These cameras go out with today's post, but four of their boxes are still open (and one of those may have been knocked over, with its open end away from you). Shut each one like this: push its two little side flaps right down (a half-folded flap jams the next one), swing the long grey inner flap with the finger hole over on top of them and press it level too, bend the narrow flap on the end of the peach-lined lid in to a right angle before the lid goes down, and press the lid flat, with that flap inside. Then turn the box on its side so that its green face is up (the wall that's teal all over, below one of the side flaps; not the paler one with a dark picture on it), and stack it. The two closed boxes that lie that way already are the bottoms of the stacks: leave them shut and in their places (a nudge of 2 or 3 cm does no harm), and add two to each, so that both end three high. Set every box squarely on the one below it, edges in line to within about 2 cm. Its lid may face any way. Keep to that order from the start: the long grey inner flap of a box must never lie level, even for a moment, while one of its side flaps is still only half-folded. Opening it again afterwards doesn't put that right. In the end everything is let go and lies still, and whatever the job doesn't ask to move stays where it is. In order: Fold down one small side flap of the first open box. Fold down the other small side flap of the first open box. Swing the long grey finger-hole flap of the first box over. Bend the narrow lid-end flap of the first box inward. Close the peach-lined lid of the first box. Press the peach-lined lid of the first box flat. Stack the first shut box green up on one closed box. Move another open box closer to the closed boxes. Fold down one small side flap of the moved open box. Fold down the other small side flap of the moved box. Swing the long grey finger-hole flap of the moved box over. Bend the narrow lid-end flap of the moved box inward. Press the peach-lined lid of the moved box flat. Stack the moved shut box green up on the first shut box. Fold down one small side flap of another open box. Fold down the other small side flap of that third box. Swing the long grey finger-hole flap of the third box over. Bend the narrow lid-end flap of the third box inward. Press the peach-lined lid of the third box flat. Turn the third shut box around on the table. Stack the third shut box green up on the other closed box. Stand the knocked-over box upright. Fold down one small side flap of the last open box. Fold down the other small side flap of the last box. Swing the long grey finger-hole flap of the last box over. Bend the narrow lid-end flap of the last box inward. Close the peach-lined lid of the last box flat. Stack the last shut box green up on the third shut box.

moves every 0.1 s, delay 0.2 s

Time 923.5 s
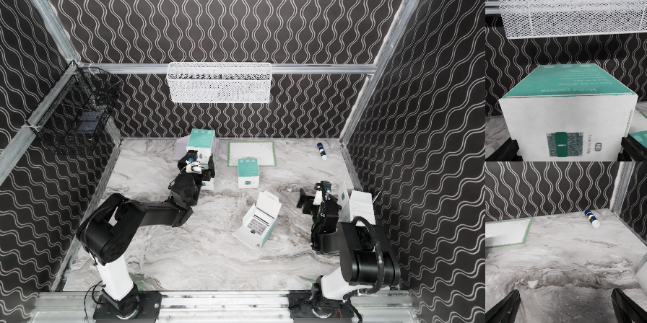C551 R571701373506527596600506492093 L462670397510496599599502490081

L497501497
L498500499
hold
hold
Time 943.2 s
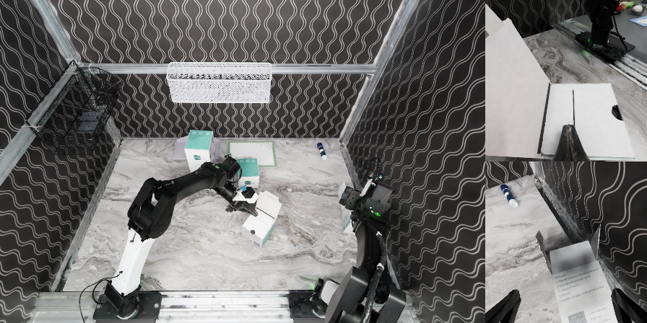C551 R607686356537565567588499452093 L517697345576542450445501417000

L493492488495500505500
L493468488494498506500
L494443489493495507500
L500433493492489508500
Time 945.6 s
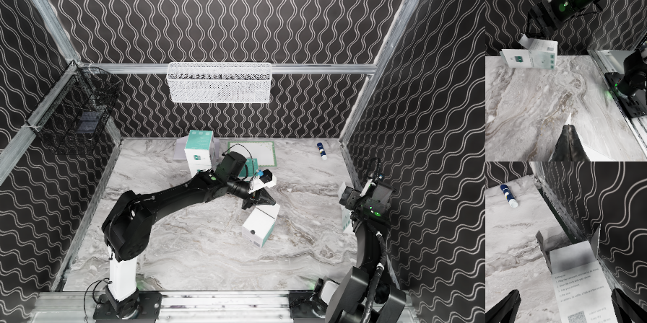C551 R607686356537565567588499452093 L531676346590539479482488402000

L503502498502497502500
L501499496500497503500
L497486497500497506500
L494473498499497509500
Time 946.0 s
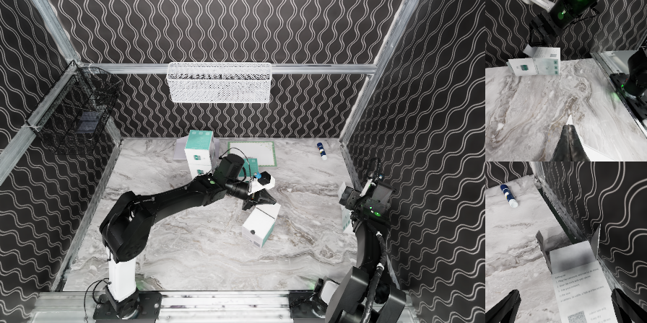C551 R607686356537565567588499452093 L531675346592535481482495402000

L484479507500496514500
L477488514502495516500
L472504515501495518500
L475513513500495516500
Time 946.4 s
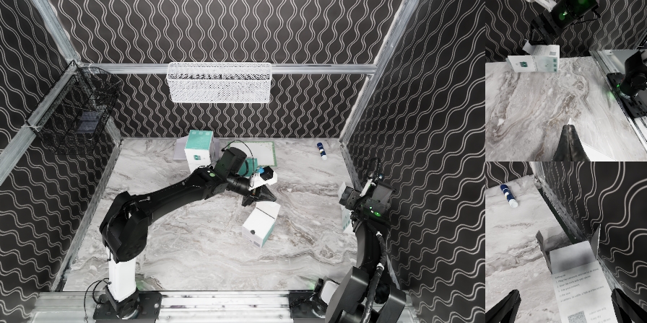C551 R607686356537565567588499452093 L530670347589542481483491402000

L479514512501496515500
L484515510501497514500
L486513512502497513500
L487512512502497511500
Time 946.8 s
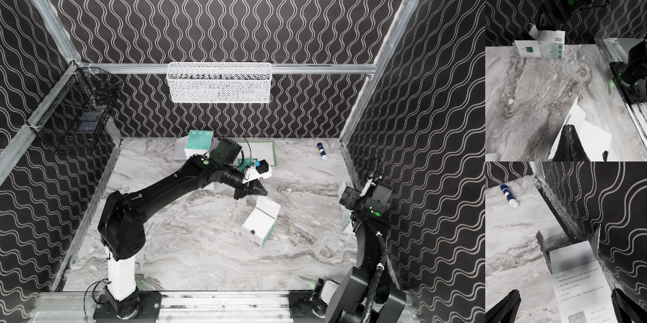C551 R607686356537565567588499452093 L523669351583553484487489401000

L490510511503497508500
L494508511503497506500
L498505512504497504500
L500503514504497503500
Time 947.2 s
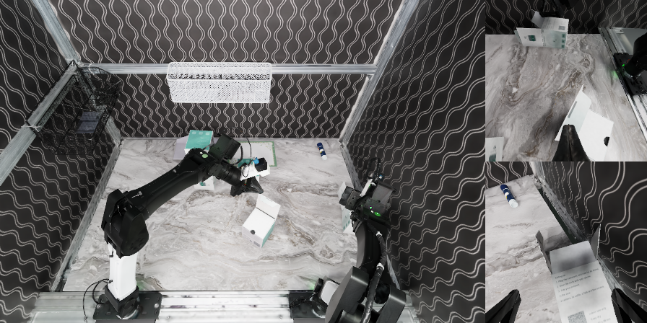C551 R607686356537565567588499452093 L520670353579559485490489401000

L500502514504497503500
L500504511503498503500
L500505508503498502500
L499507506502498502500
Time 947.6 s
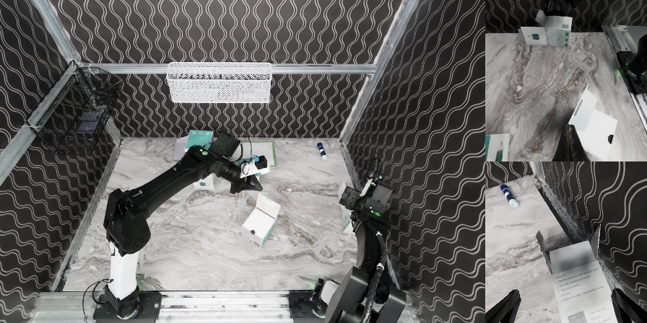C551 R607686356537565567588499452093 L520669356579560487491491401000

L500507505502498502500
L500507505502498502500
L499507506502498502500
L500506505502498502500
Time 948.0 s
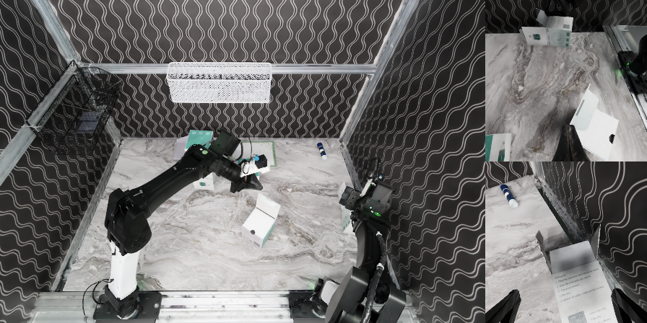C551 R607686356537565567588499452093 L520669356578561487491491401000

L500505504
L501505503
L501504501
L501503500
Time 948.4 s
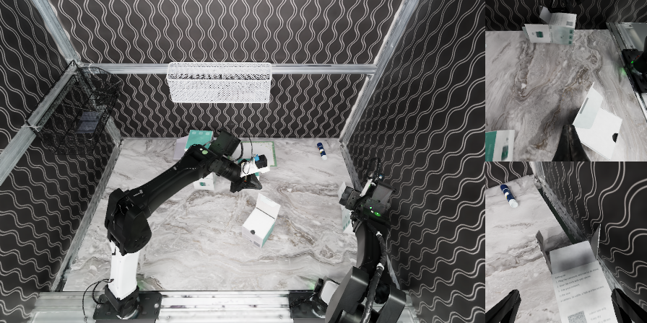C551 R607686356537565567588499452093 L519670357578562490493493401000

L500502499
hold
hold
hold
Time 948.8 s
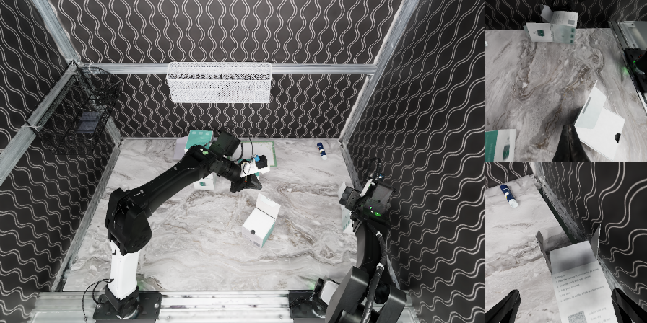C551 R607686356537565567588499452093 L519671358577563490493493400000

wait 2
L509506499501498508500
L517512498503495516500
L524521495505493521500
L527526486505492522500
L518526486504492520500
L501514481504493511500
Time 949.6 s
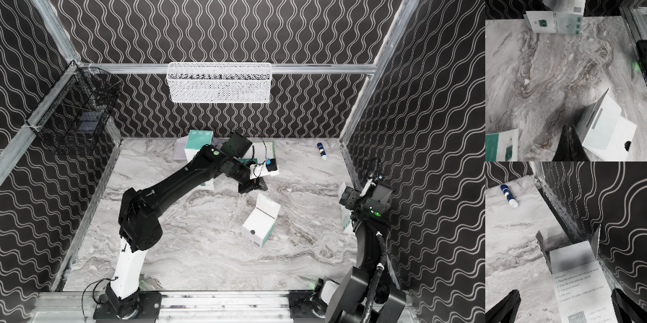C551 R607686356537565567588499452093 L526676358569572495496497400000

L488501474504495502500
L483493477503496498500
L484478478505497494500
L489471479507498491500
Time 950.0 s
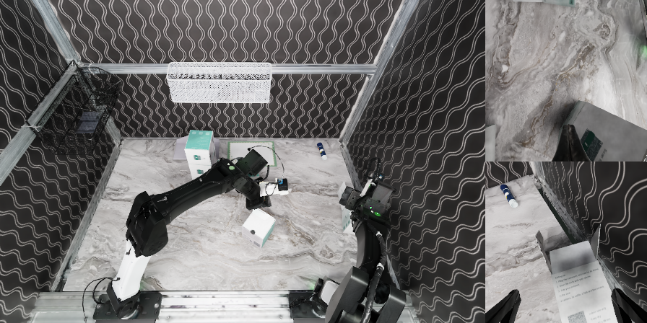C551 R607686356537565567588499452093 L526689349557582495499495400000

L491476481506499493500
L492492483505499494500
L495504486505499494500
L495504489503498496500
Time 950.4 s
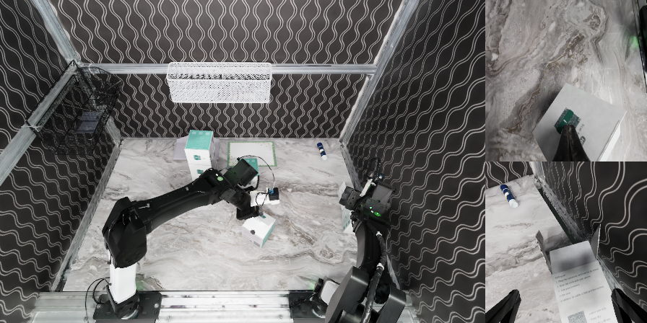C551 R607686356537565567588499452093 L520688342559581498499498400000

L499506493503499495500
L505505498505499494500
L502516497503499496500
L502521498502499498500
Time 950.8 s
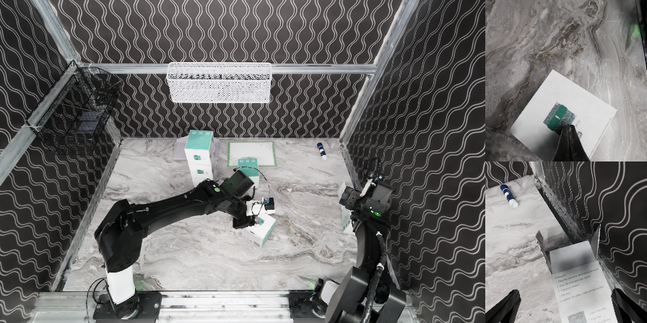C551 R607686356537565567588499452093 L517697338558581497500497400000

L500516497
L496512494498499504500
L490506491495498507500
L488500490494498509500
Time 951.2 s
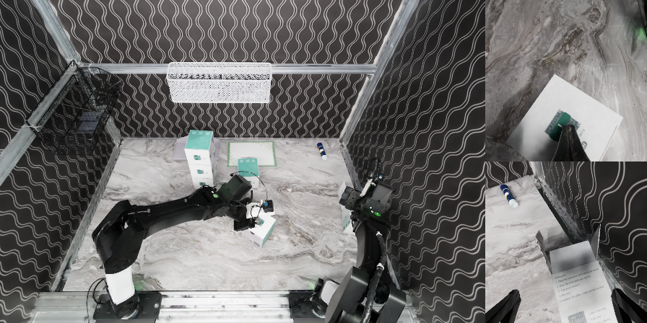C551 R607686356537565567588499452093 L519698339564577501499502400000

L490481491496498508500
L493463493497499505500
L497464496
L499470497
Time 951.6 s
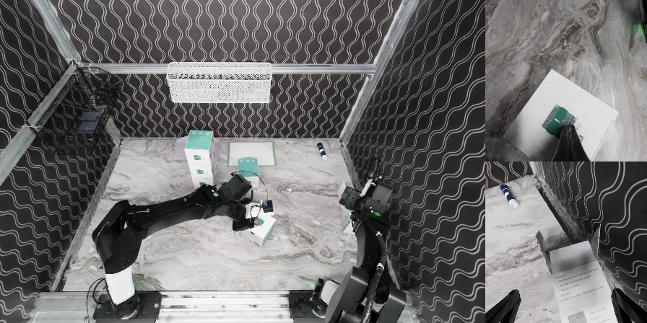C551 R607686356537565567588499452093 L517697338560580499500499400000

L497481495
L497484495
L500482497
L501481498
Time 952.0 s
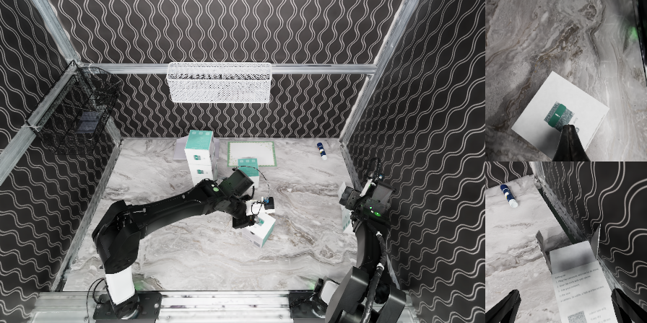C551 R607686356537565567588499452093 L517694338558581498500497400000

L502481499502499498500
L502483500502499498500
L502489500
L500497500
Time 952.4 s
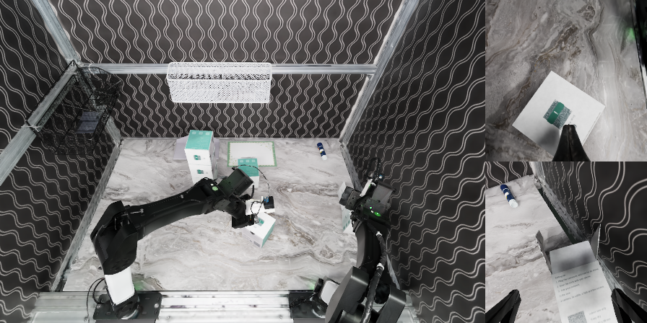C551 R607686356537565567588499452093 L517691337559581498500498400000

L499503500
L499504500
L500503500
L500503500
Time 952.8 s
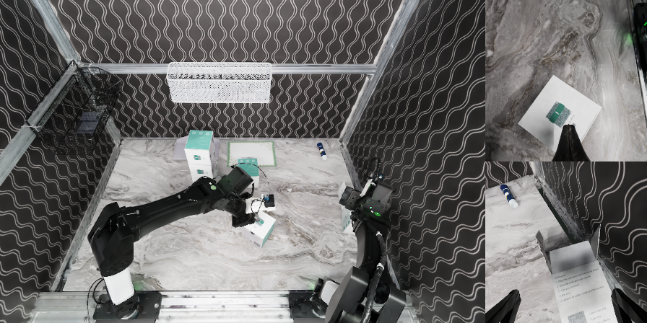C551 R607686356537565567588499452093 L517688337559580499500499400000

L500503500
L500503500
L500503500
L500503500
L500503500
L494506498502514500540
L487509496504528500540
L482507498507540498540
L479503504508544496540
L480500508508542493540
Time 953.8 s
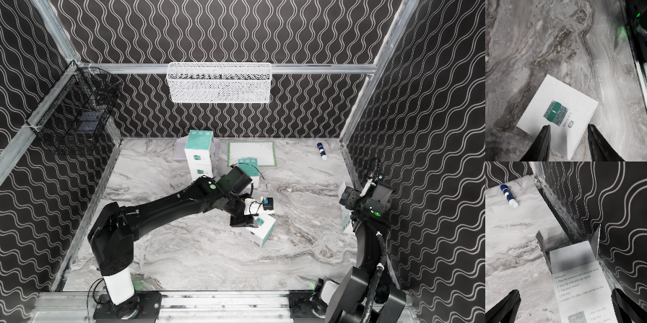C551 R607686356537565567588499452093 L516689336559581494488502401043

L481499506507539492527
L484501504505531492511
L487502504503523493500
L498508501500514495500
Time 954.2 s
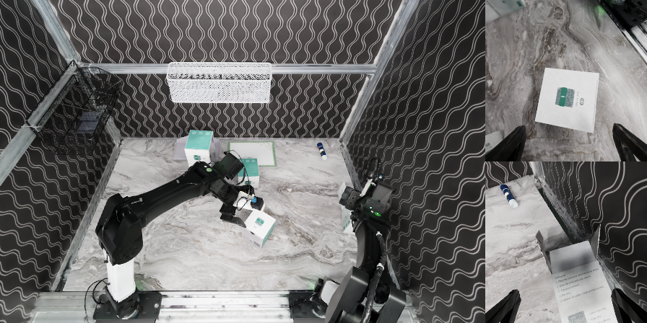C551 R607686356537565567588499452093 L510687341558579483455514412090

L507512501498506497500
L509515497496503498500
L508515495496502499500
L505513494495502499500
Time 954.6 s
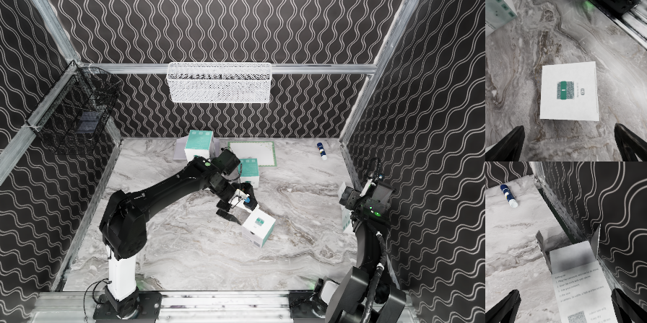C551 R607686356537565567588499452093 L509688343559578479445520419091

L503513493494502500500
L501513493494502501500
L500513493494502501500
L500512493494502501500
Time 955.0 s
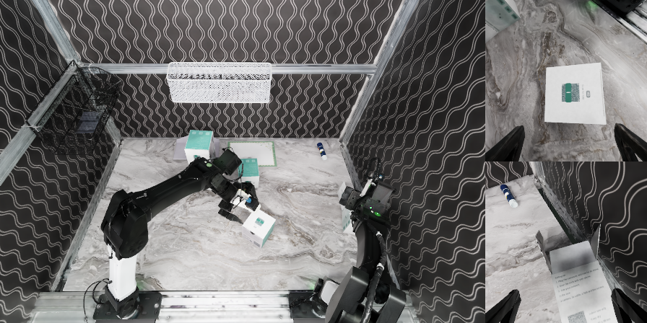C551 R607686356537565567588499452093 L510688344560577480445522420091

L500512493494502501500
L500511493494501501500
L499507494496501501500
L499503495
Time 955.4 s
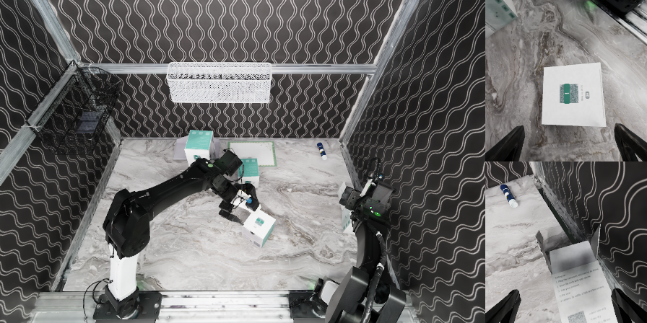C551 R607686356537565567588499452093 L511690343559577478444520419091

L499500497
L499500498
hold
hold
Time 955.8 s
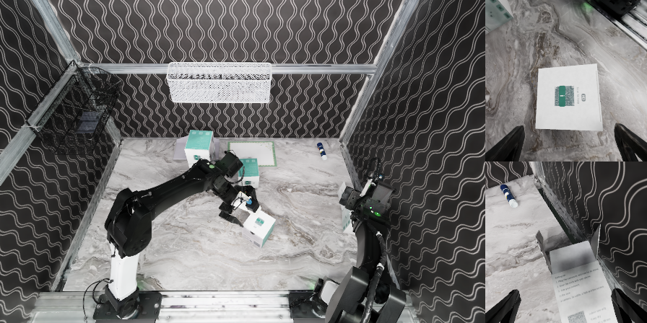C551 R607686356537565567588499452093 L511692342559577475444517419091

hold
hold
L504504497
L508509493
L509513494
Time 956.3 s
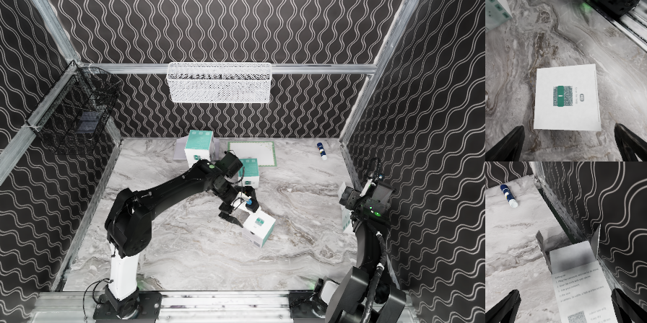C551 R607686356537565567588499452093 L510692342559577475444517419091

L509513499
L508509507502498498500
L507507511502497498500
L508506513501498499500
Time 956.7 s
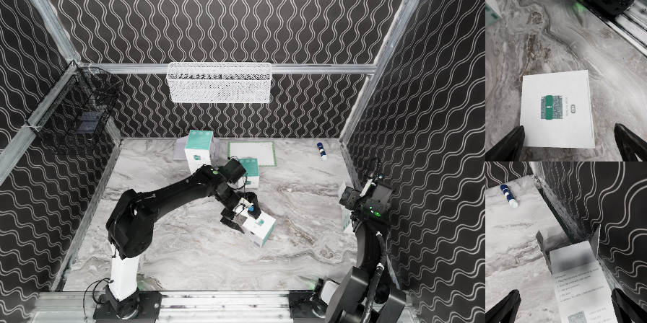C551 R607686356537565567588499452093 L512696338558577473442515420091

L508504513
L508502513
L508497513502498498500
L506498511502498499500
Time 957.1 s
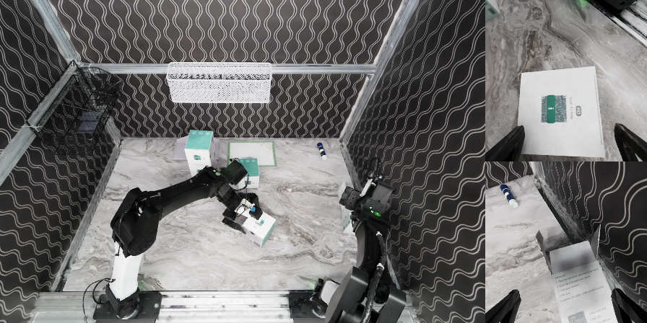C551 R607686356537565567588499452093 L513699339557577472442514420091

L505502509
L504502509
L503505509499498501500
L502508508496498503500
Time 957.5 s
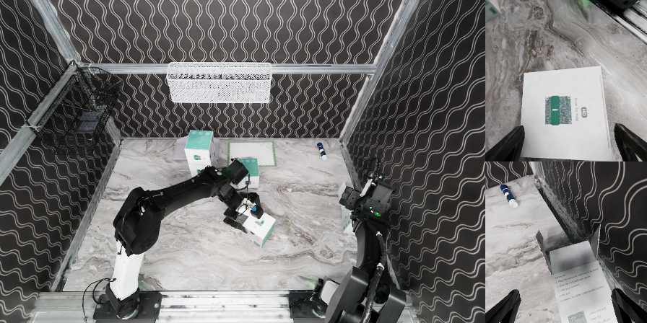C551 R607686356537565567588499452093 L514700340558577472442515420091

L502509506495499504500
L500510504493499507500
L497513503490499509500
L496512502490499510500
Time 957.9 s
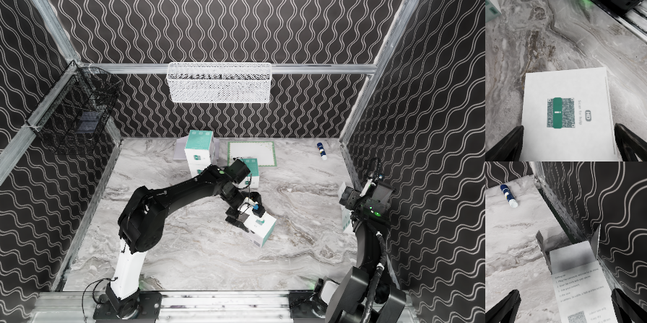C551 R607686356537565567588499452093 L516701341557577470441512420091

L496505502493499507500
L496497502497499503500
L497494503
L498494504
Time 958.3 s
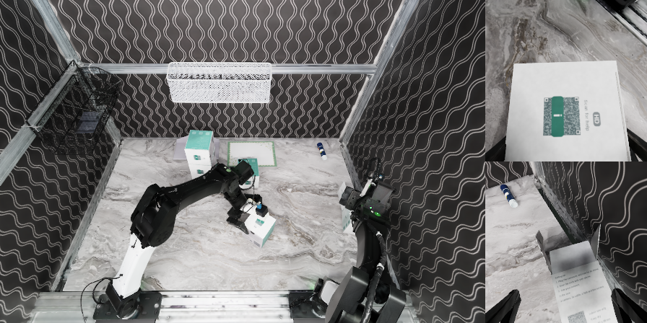C551 R607686356537565567588499452093 L516706341550578463441500419092

L498494504
L498494504
L498495504
L499496504
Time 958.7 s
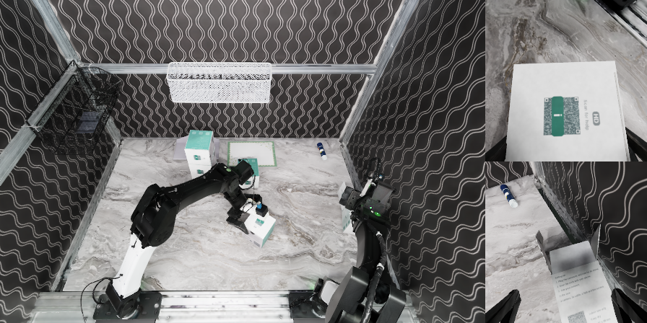C551 R607686356537565567588499452093 L516706341550578463441500419092

L500498504
L500498503
L501499502
hold
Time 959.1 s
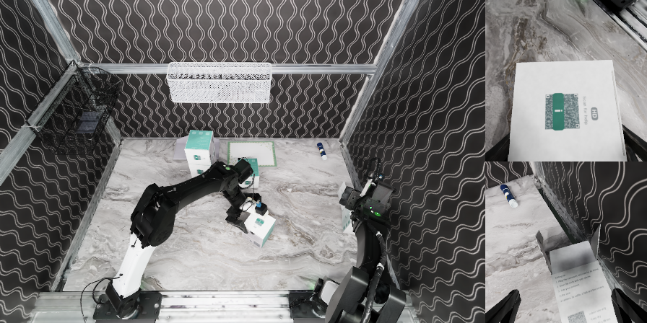C551 R607686356537565567588499452093 L515705341550578463441499419092

hold
L501498500500500499495
L501497499499500499495
L505484499499500495490
L509470497499501492490
L508459494498501491490
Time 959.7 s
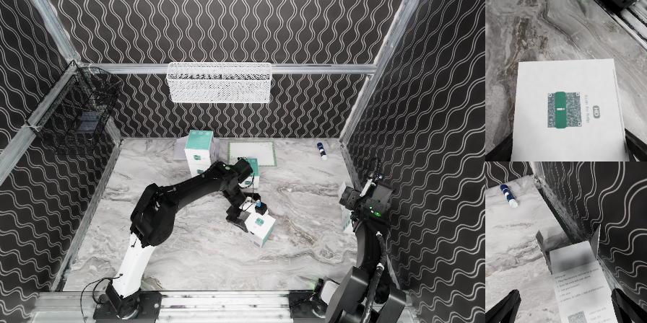C551 R607686356537565567588499452093 L515704342550578463442499419087

L507449491497501490490
L506447494498499492490
L505445498499496495495
L517447512504483497495
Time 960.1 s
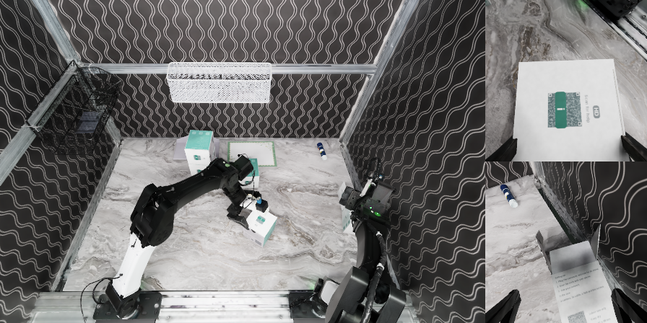C551 R607686356537565567588499452093 L516700342551577462441499419081

L527452524508471499495
L532459525508460501505
L537458526509453500500
L540453523508450496500
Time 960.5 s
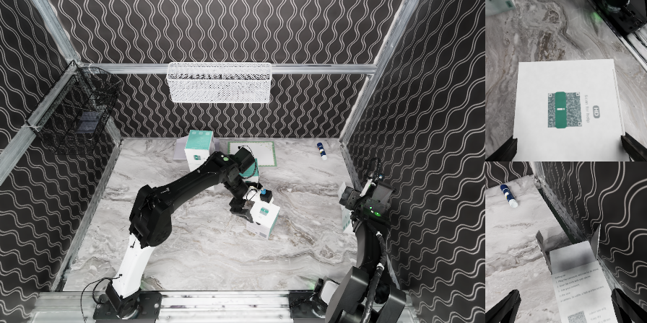C551 R607686356537565567588499452093 L519692346554579471455498411081

L538453523507448493500
L534455525507446489500
L531456528507444486500
L529458527507444482500
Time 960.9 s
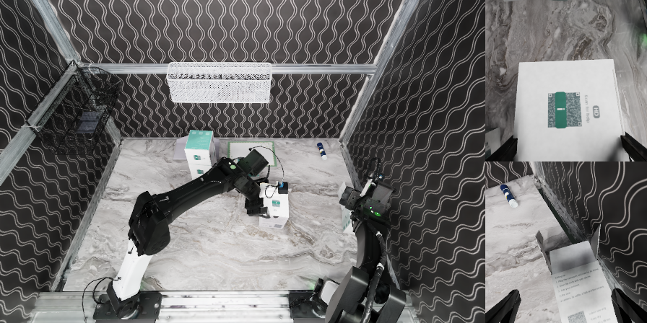C551 R607686356537565567588499452093 L528688350555583498496500400081

L530457527508445478500
L529460525509449476500
L527463522510452475500
L525464520510461476500
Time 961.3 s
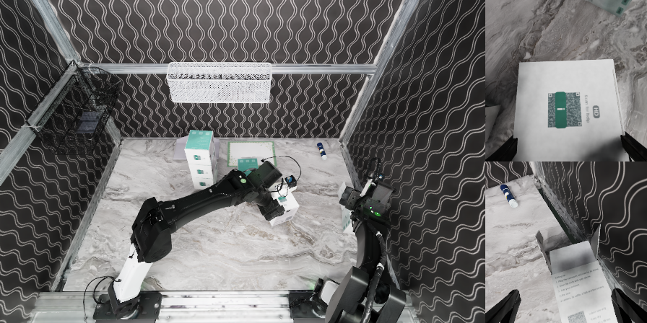C551 R607686356537565567588499452093 L534689353551583524541501409081

L523467517510468478500
L520477515510480481500
L518490514510488485500
L514501513510493488500
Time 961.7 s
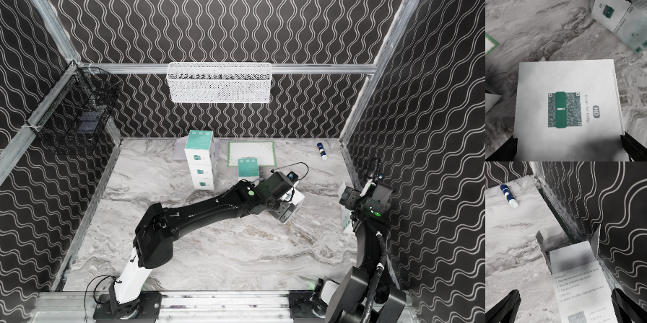C551 R607686356537565567588499452093 L539687354549577541567497426081

L513503512509494490500
L512503511508495491500
L511504510508495493500
L505509506506496497500
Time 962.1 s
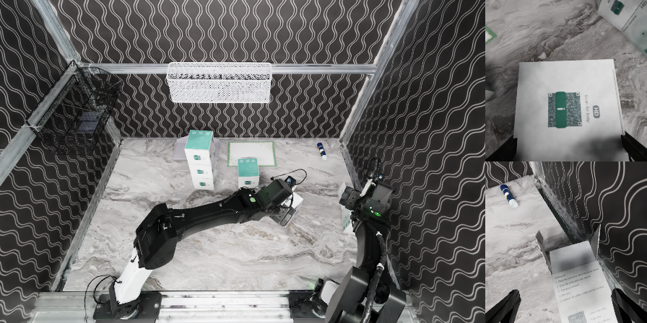C551 R607686356537565567588499452093 L539695354548577543570496429082

L500516502503496500500
L499517502503496501500
L499516502503497501500
L501509503504497500500
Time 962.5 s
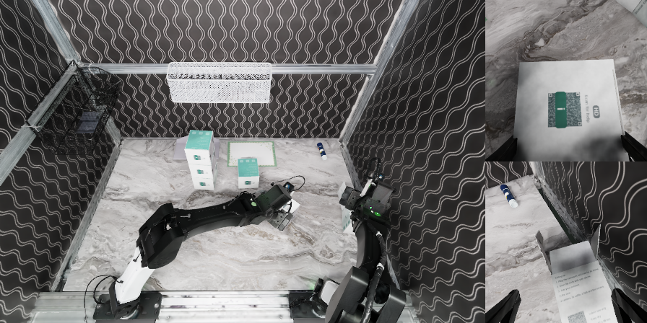C551 R607686356537565567588499452093 L537703353544580541570498429082

L501508503504497500500
L501508503503497500500
L501508503503497500500
L501508503503497500500
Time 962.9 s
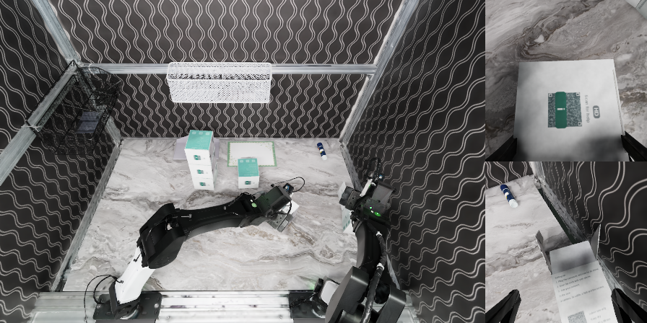C551 R607686356537565567588499452093 L537704353544580541570498429082

L501508502504497500500
L501508503503497500500
L500507503502497500500
L499506503
L499506502
L499506502
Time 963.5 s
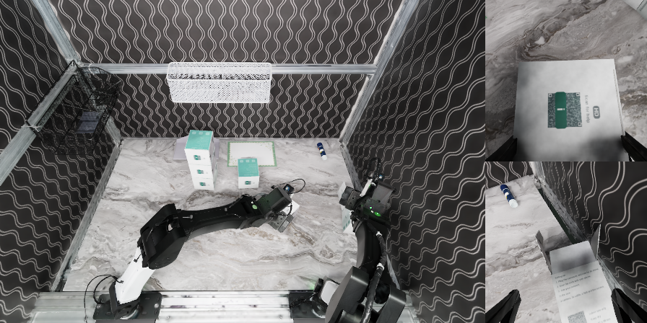C551 R607686356537565567588499452093 L537704353544579543571499429082

L499505501
L498505501
L498505500
L498505500
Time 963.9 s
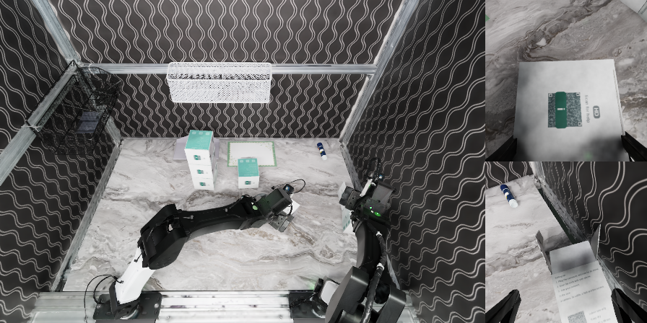C551 R607686356537565567588499452093 L538704353544578545572499431082

L498505500
L498505500
L498505499
L498505499
L498505499
L498502500500500502514
L499499500500501502512
L499498500499501502508
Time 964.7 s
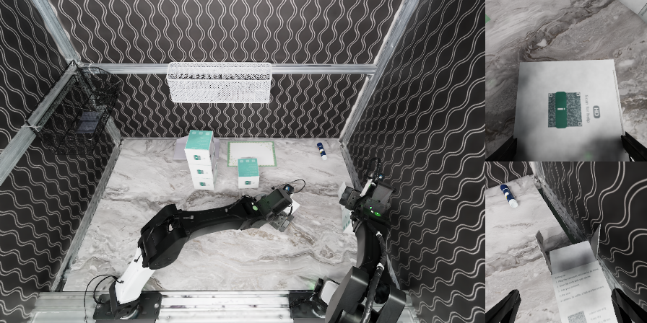C551 R607686356537565567588499452093 L538705354544577545572499431083

L500487500
L503475500501501496500
L504473501502501496500
L504473501502501496500
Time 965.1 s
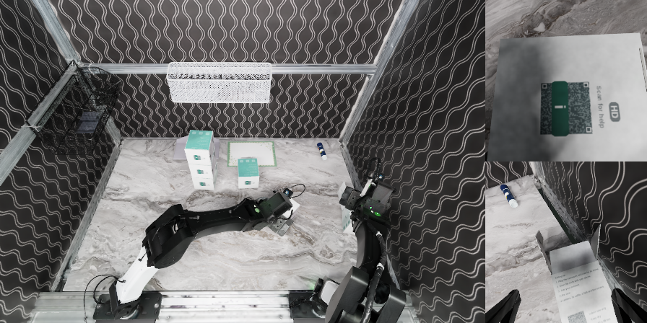C551 R607686356537565567588499452093 L537711353540581544572501431092

L504473501502501496500
L505474501502501496500
L505474501502501495500
L505476501502501495500
L505481501502501496500
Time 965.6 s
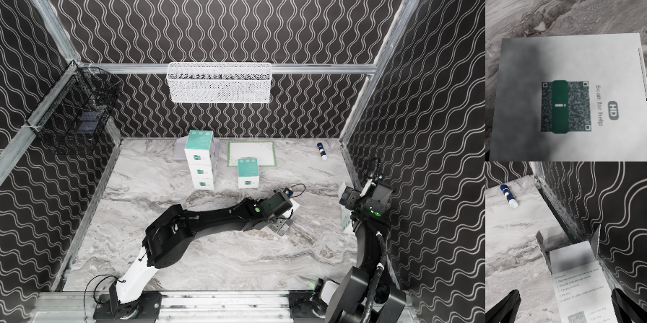C551 R607686356537565567588499452093 L536710353539581543572502431092

L504491500501501497500
L502500500
L500506499
L501506499
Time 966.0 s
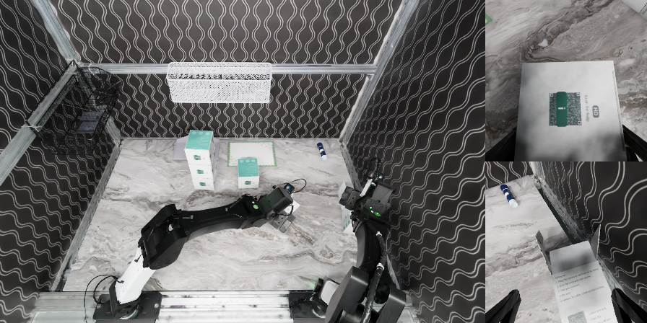C551 R607686356537565567588499452093 L538703354543578545572500431092

L500505499
L500505499
L500505499
L499506499
L499506499
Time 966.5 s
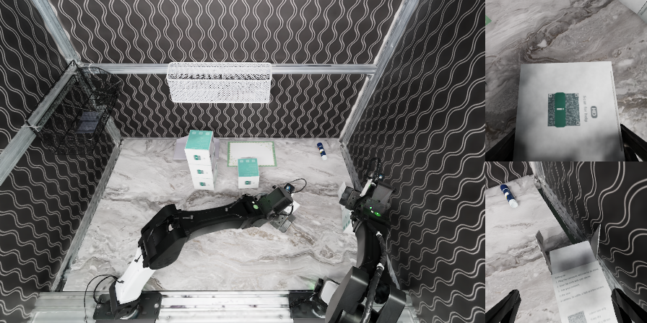C551 R607686356537565567588499452093 L538703354544578545572500430092

L499505499
L499503500
L499503500
L500501500
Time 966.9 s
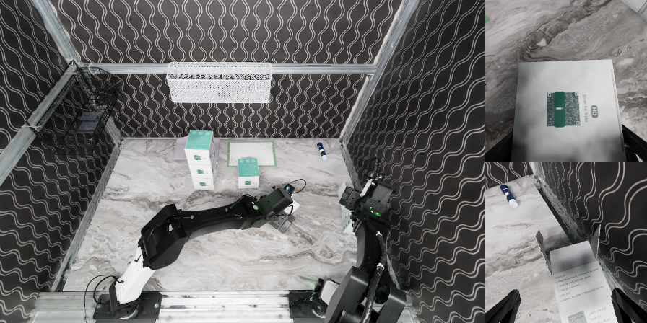C551 R607686356537565567588499452093 L538704353544578545572500430092

L500498500
L500494500
L500490500
L500484500
L501478500
L502467501
L501460501
L500466500
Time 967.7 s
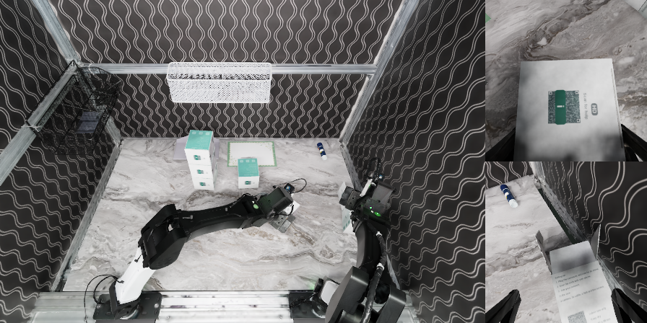C551 R607686356537565567588499452093 L538703353543579544572500430092

L498476499
L496485498
L497488498
L498486499
